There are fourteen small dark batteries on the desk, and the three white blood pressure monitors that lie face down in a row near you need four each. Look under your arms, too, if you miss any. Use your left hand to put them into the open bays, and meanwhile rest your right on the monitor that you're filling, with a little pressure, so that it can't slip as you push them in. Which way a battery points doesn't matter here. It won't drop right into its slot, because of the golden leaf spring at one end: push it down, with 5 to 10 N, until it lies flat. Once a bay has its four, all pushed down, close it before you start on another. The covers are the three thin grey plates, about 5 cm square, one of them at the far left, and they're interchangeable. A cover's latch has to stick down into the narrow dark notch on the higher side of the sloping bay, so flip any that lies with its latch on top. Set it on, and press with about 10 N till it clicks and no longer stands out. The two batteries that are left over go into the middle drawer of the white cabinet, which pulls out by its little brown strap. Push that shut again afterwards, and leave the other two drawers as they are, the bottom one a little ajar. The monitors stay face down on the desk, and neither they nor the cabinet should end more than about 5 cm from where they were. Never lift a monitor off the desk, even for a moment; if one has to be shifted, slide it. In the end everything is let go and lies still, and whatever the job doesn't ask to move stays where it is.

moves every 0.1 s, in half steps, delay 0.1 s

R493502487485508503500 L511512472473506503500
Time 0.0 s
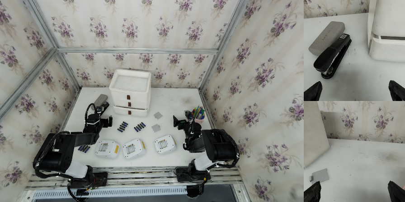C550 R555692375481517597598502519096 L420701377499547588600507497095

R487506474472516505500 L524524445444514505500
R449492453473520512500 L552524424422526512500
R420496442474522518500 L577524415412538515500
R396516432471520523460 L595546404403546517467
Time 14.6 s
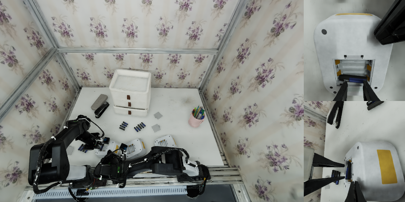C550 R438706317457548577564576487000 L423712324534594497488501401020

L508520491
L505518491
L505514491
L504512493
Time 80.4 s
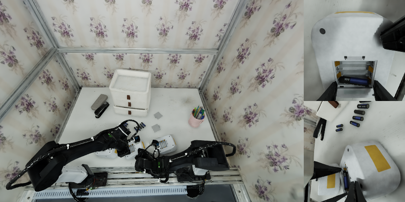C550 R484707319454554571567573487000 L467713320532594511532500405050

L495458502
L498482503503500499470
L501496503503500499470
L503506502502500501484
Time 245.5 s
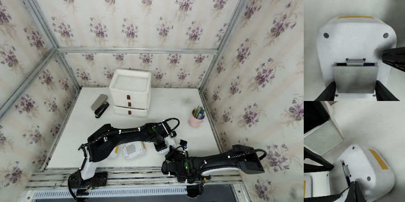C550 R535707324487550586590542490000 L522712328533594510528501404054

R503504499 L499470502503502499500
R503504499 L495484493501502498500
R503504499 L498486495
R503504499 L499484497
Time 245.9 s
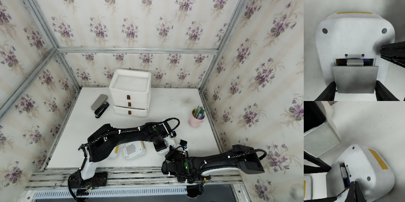C550 R535707324487550586590542490000 L520711327530595509528500404054

R503504499 L498484499
R503504499 L499484497
R503504499 L500488500
R503504499 L500492500
R503504499 L502496501
R503504499 L503498499
R503504499
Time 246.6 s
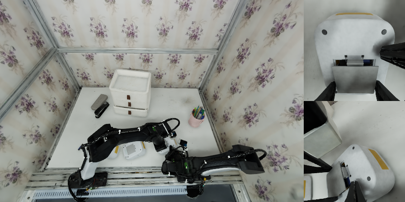C550 R535707324487550586590542490000 L521711327531595510528501404054

R503504499 L501496498
R503504499
R503504499
R503504499 L499496497
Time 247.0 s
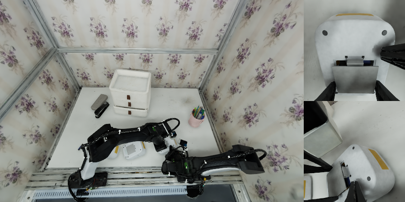C550 R535707324487550586590542490000 L521711327531594510528501404054

R503504499 L497496496
R503504499 L497496496
R503504499 L499496497
R503504499
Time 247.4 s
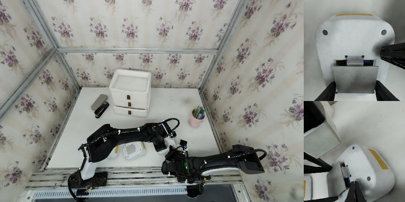C550 R535707324487550586590542490000 L521711327532594510528501404054

R503504499
R503504499 L498498499
R503504499 L497500498
R503504499 L498502499
R503504499 L500504500
R503504499 L503508502
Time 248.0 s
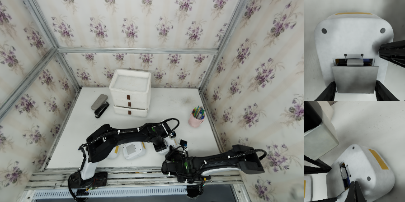C550 R535707324487550586590542490000 L520711327532594510528501404054

R503504499 L503510502
R503504499 L504510500
R503504499 L503508502
R503504499 L503508502
R503504499 L503508502
R503504499 L503508502
R503504499 L503508502
R503504499 L503508502
R503504499 L502508501
R503504499 L502508501
R503504499 L502508501
R503504499 L501508498
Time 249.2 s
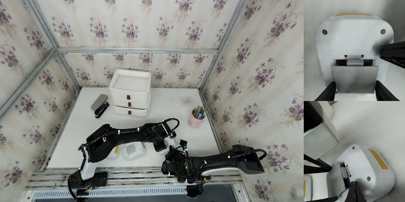C550 R535707324487550586590542490000 L521711327533594511528501404054

R503504499 L501508498
R504504497 L501506498
R503504499 L498506499
R503504499 L497506498
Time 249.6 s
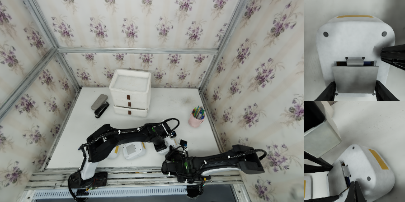C550 R535707324487550586590542490000 L521711328533594511528502404054

R503504499 L495504497
R503504499 L493500496
R503504499 L493500496
R503504499 L495500497
R503504499 L495500497
R503504499 L495500497
R503504499 L496500495
R503504499 L495500497
R503504499 L497500498
R503504499 L497500498
R503504499 L497500498501500503514
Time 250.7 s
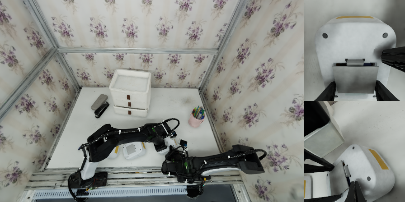C550 R535707324487550586590542490000 L522712328534594511528501404054

R503504499 L497500498501500503508
R503504499
R503504499 L515490511505498491500
R503504499 L522488514506498490500
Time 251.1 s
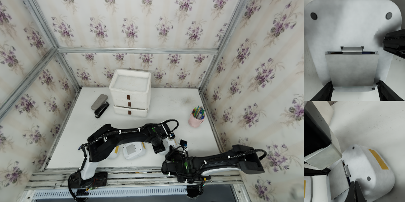C550 R535707324487550586590542490000 L518714326527596508528500404063

R503504499 L523488513506498490500
R503504499 L521488512506500490500
R503504499 L531446515506500494500
R503504499 L539406517
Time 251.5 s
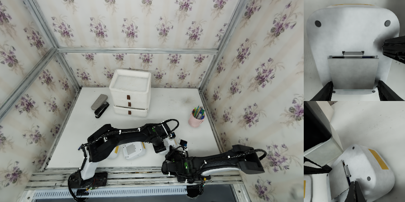C550 R535707324487550586590542490000 L519713326530595509528500404063

R503504499 L533412514
R503504499 L510446506
R503504499 L484502496497498510460
R503504499 L486520497497498510460
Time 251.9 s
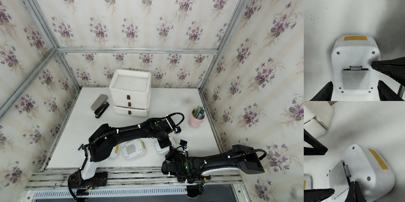C550 R535707324487550586590542490000 L527701329535593512527502404053

R503504499 L496536500498498508476
R503504499 L500552500498498508500
R503504499 L502542501499498506500
R503504499 L500526500
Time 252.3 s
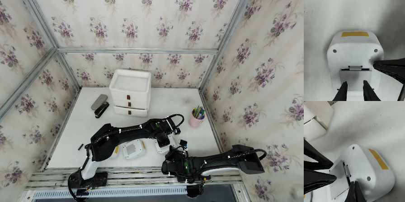C550 R535707324487550586590542490000 L526704329533594510527501404021

R503504499 L499508502
R503504499
R503504499 L496502503
R503504499 L496502503
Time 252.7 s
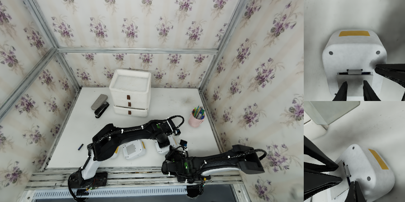C550 R535707324487550586590542490000 L527707329532594510527501404021

R503504499 L501508503
R503504499 L505512503
R503504499 L503524499499500502500
R503504499 L499534497497500505500
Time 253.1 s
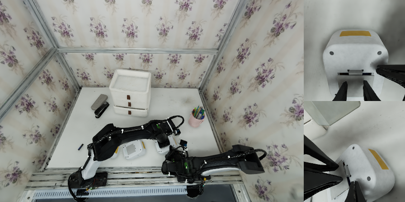C550 R535707324487550586590542490000 L527708329532594510528501404021

R503504499 L496542495498500508500
R503504499 L494548494497500510500
R503504499 L491558492496500511500
R503504499 L487566490492502514500
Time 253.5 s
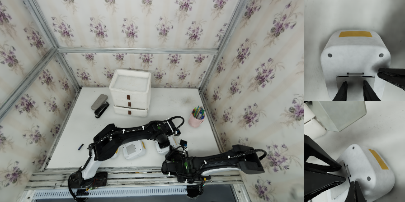C550 R535707324487550586590542490000 L527710329531594511528501404021

R503504499 L485560489492502514500
R503504499 L485560489493502512500
R503504499 L484558491495502513500
R503502499 L484560491495502513500
R503504499 L484560491495502513500
R503504499 L484560491492502514500
R503504499 L485560489492502514500
R503504499 L485558489493502512500
R503504499 L495506497498502503500
R503504499 L504454505504500493500
R503504499 L477458496504502493500
R503504499 L450466490504502493500
R503504499 L451486486501502498500
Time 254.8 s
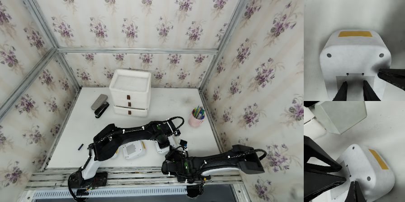C550 R535707324487550586590542490000 L525710328531594510528501404021

R503504499 L472500493501502498500
R503504499 L502502505
R503504499 L505506507
R503504499 L505508507501502498500
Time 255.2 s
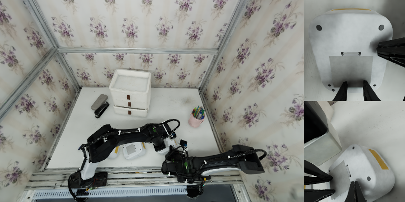C550 R535707324487550586590542490000 L520712326530595510528501404021

R503504499 L502518505500502500500
R503504499 L496530503498502503500
R503504499 L494542499496502507500
R503504499 L492550498495502509500
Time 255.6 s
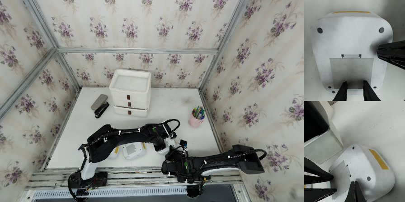C550 R535707324487550586590542490000 L521712326531595510528501404021

R503504499 L489552496494502510500
R503504499 L487548495494502510500
R503504499 L487548495494502510500
R503504499 L487548495494502510500
R503504499 L487548495494502510500
R503504499 L487548495494502510500
R503504499 L487548495494502510500
R503504499 L487548495494502510500
R503504499 L487548495494502510500
R496476503508502502500 L495510504501500503500
R487448507514502508500 L504472514505500496500
R482420508510500510500 L497450535518490485500
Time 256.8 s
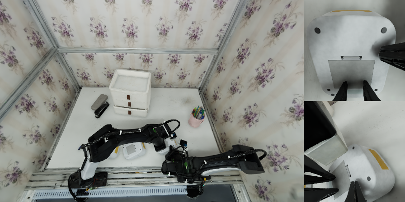C550 R535707324487550586591541490000 L521713326530595510528501404021

R475396509507498513500 L488428555529480473500
R447352532506486517540 L455412589547462457524
R430328555508476514540 L433396620556448444524
R423328588515462497540 L417394639565440438514
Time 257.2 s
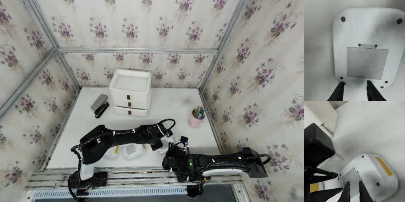C550 R533695327485550585589544490026 L514710331536590524537509408037

R405330607521448487540 L417394648568436432500
R400346621524440474540 L414396645570436432500
R394350624526436473526 L409392642571434430500
R393346626527434476509 L404384639574436429500
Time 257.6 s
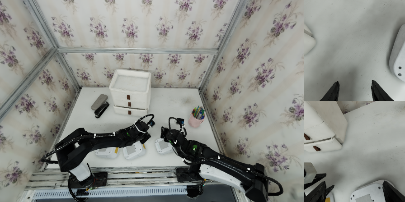C550 R528679344481555582594533500083 L495704349541570558567520428044

R397342626529436482500 L400376634577436428500
R403336629529440484500 L394380628575438432500
R405340628529442484500 L390388622573440435500
R411348627526446482500 L401418607562446447500
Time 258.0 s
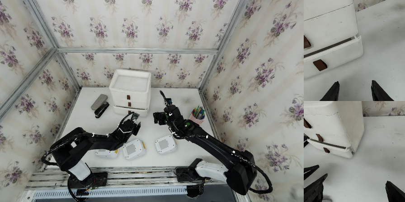C550 R516666364469559575595518526089 L477697368531538587590516460044

R417356623524448481500 L410436592552454456500
R426368612523454483500 L444452567539468467500
R433380600522458485500 L470466550527478476500
R449414566518464489500 L491464532520488481500
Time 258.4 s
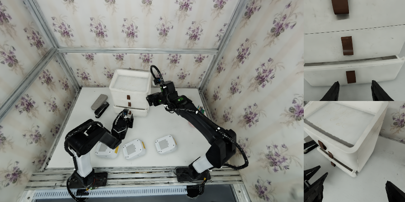C550 R506652383459559569589508545089 L465696380515520597598508483044

R463440541516468493500 L501460523517492486500
R479456518514478496500 L499460518515496490500
R483454514515486502500 L498466515511496492500
R485446515518494505500 L499472513510498494500
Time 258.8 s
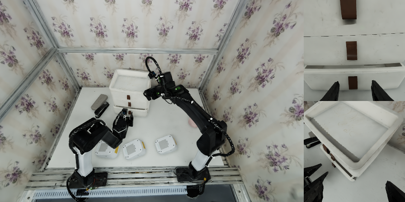C550 R500648390453564561580502560089 L464695382512515598599504487044

R486440517520498509500 L499474513508498493500
R488438521520500509500 L499478511507498495500
R487436523522500510500 L498486508505498496500
R489444519520500509500 L498494503
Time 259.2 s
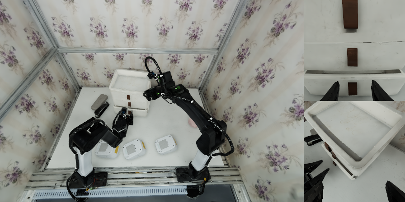C550 R500647389452564560579501562089 L464692383512511599599502488044

R491462516514502508500
R494478510509502505500
R498486508505502503500
R500492504
